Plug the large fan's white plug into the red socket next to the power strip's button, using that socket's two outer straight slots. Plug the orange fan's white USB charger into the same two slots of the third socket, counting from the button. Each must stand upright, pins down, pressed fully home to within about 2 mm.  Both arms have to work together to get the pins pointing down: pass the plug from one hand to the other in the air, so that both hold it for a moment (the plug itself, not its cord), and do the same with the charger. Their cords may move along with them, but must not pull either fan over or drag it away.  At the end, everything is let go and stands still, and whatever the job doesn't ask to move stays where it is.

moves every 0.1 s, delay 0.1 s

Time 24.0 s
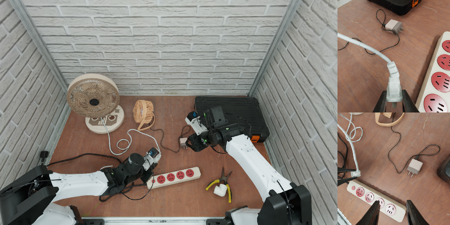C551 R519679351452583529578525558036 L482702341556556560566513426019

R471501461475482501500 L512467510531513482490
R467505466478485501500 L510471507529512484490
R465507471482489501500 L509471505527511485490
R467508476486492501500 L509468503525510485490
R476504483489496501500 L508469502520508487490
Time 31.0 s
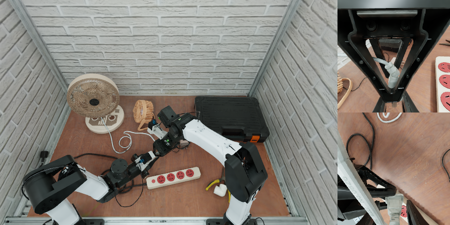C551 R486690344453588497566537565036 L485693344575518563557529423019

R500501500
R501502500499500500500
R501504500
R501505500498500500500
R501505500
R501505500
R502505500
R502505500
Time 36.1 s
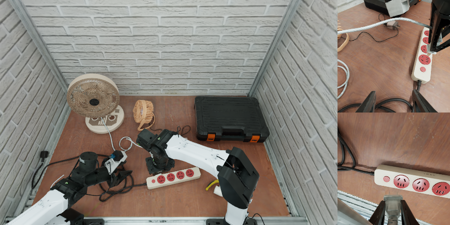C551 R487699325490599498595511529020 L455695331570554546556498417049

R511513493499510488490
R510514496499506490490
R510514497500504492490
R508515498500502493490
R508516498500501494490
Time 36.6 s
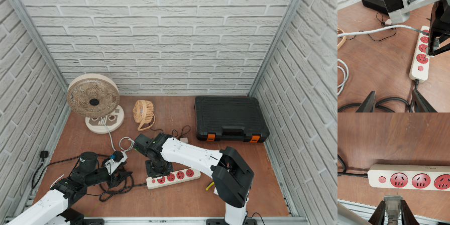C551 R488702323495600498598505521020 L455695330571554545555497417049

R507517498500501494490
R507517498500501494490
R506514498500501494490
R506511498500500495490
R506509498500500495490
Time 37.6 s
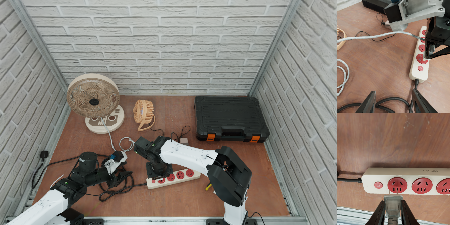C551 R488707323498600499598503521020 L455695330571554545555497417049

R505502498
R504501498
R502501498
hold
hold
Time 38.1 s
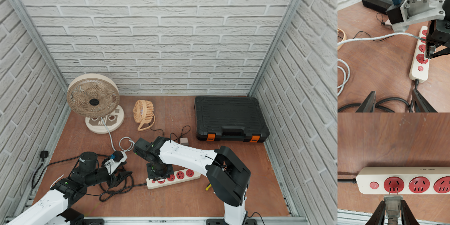C551 R490707323500600499598500520020 L455695330571554545555497417049

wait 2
R497502502502500502490
R495503503504500504490
R494504503504500504490
R493502505504500504490
R492499506504500505490
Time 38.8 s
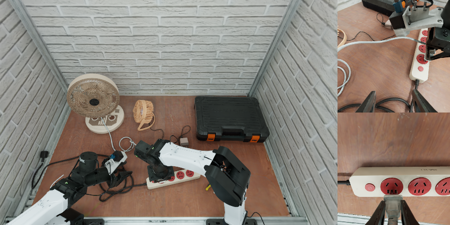C551 R490710322501600499598499521020 L455694330571554545555497417049

R493500506503500504490
R497500503502500502490
R499498501501500501490
R500497501
R499497501
R499497501
R499497501
R499497501
R499497501
R499497501
R499497501
R499497501
R499497501
R499497501
R499497501
R499498501
R499497501
R499499500
R500502500500500500490
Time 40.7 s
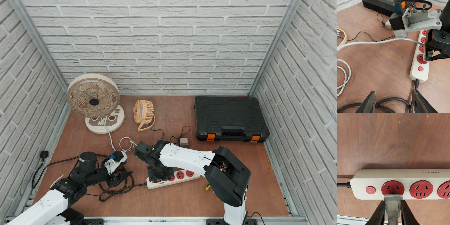C551 R490710323500600500598500521020 L455694330571554546555498417049

R500504500499500499490
R500506500
R500507500498500498490
R501509500
R500510500
R500511500
R500513501
R500515501499500499490
R500516501
R500517501
R499514502
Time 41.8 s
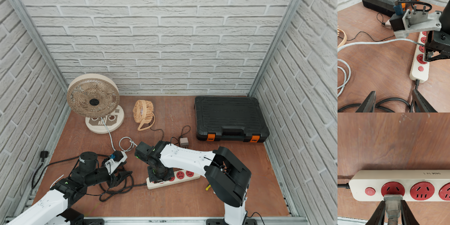C551 R490711323499600501598500521020 L455694330571554546555498417049

R500513501
R500513501
R500513501
R500513501
R501513501
R501512500
R501512500
R501512500
R501512501
R501512501
R501512500
R501512500
R501512500
R501512500
R502512500
R502513499498500497490
R502513499498500497490
R503513499497500496490
R503513499497500496490
R503513499497500496490
R503513499498500497490
R503513499498500497490
R503513499498500497490
R503513499498500497490
R503513499498500497490
R503513499498500497490
R503513499498500497490
R503513499498500497490
R503513499498500497490
R503513499498500497490
R503513499498500497490
R503514499497500496490
R503515498497500496490
R504516498497500495490
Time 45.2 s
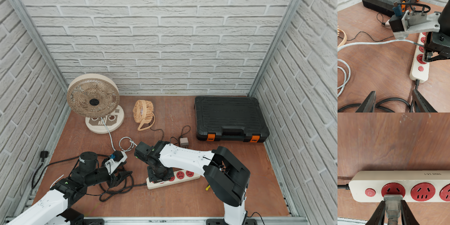C551 R490712323500600500598500521020 L455694330571554546555498417049

R504517498497500495490
R504516498497500496490
R503513498497500496490
R503513498497500497490
R503513498497500497490
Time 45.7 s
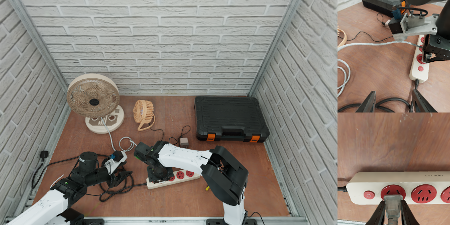C551 R490713323501600500598499521020 L455694330571554546555498417049

R503513498498500497490
R503513498498500497490
R503513498498500497490
R503513498497500497490
R504513498497500497490
R504513497497500497490
R503513498497500497490
R503513497497500497490
R503513498497500497490
R502506499499500499490
R500500500500500500490
R500500500500500500519
R500501500500500500519
R500501500500500500516
R500500500
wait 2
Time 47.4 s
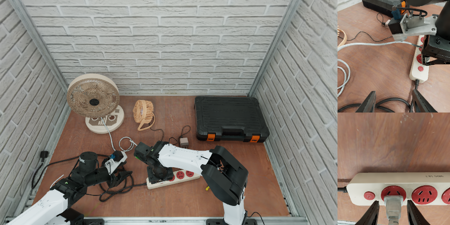C551 R490713323501600500598499521038 L455694330571554546555498417049

R500479500
R500459500
R503443505501501500500
R509435509502501501500
R523452517505502500500
R532470526507503499500
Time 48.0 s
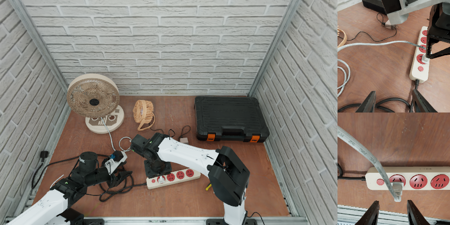C551 R488698326499600502598501520038 L455694330571554546555498417049

R534486528507502499500
R532497531508501499507
R528501533510500500507
R523499533511499502500
R521498537513499503500
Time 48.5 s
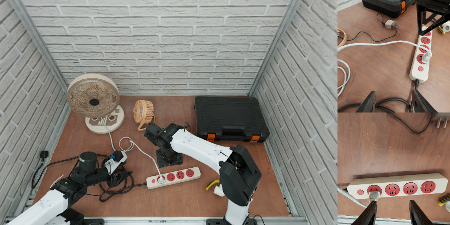C551 R502699337503600509599496514044 L455694330571554546555498417049

R521497539514499504500
R519497538513499504500
R520498540514499504505
R519498541514499504505
R518497539514499503500
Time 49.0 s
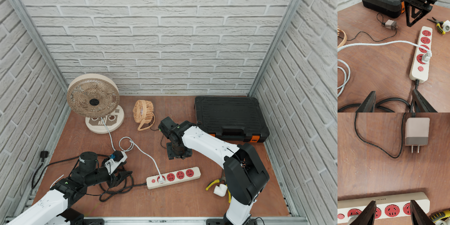C551 R512703349502598519599496511049 L455694330571554546555498417049

R515499538512499503500
R511500535511498503500
R509503531509498503500
R506504524507498502500
R503507520505498501500
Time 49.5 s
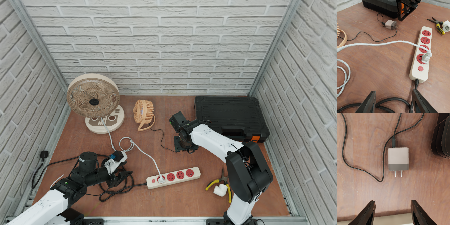C551 R518705361500596529600497509049 L455694330571554546555498417049

R502509517503498501500
R502509515
R503507513
R501506511
R501506511
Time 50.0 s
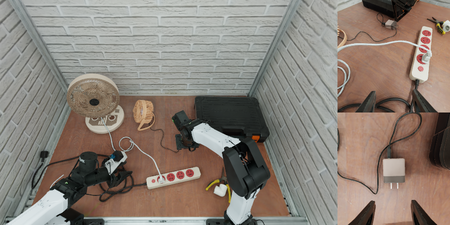C551 R519708365500595530599497510049 L455694330571554546555498417049

R501507511
R501506510
R499503508
R498501506
R497500505
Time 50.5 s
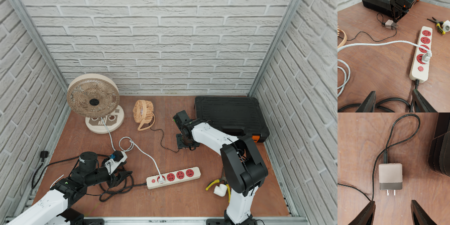C551 R520710367501595530599496510049 L455694330571554546555498417049

R497500504
R498500504
R498500504
R498500503
R498500502
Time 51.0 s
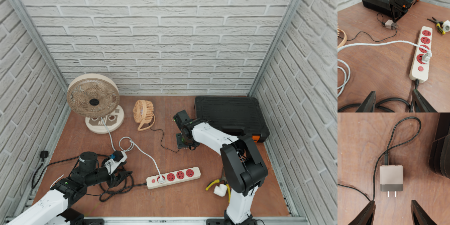C551 R520710367499595531599497510049 L455694330571554546555498417049

R498499501
hold
hold
hold
R499505506503500501500
R498511510505500502500
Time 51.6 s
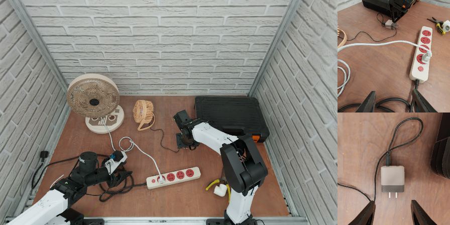C551 R520710368498595531599498511049 L455694330571554546555498417049

R498512509505500502500
R499515508
R498513508
R499510507
R500510504
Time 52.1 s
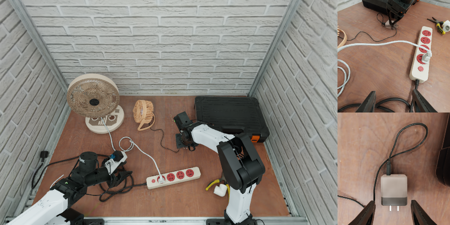C551 R519715371497594535599500511049 L455694330571554546555498417049

R501509503
R501510502
R501510501
R502509497498500499500
R503507494497500498500
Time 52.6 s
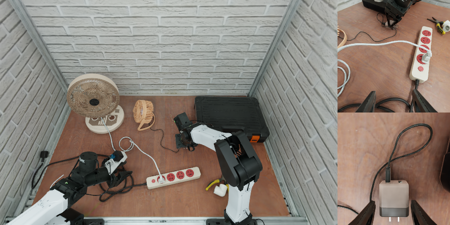C551 R519718372496593535599500511049 L455694330571554546555498417049

R503505494
R503504495
R503503495
R503503495
R503503495
R503503496
R502503496
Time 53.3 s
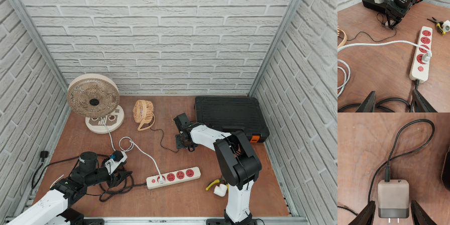C551 R519718372497594534599499511049 L455694330571554546555498417049

R502502497
R502502498
R501501498
hold
hold
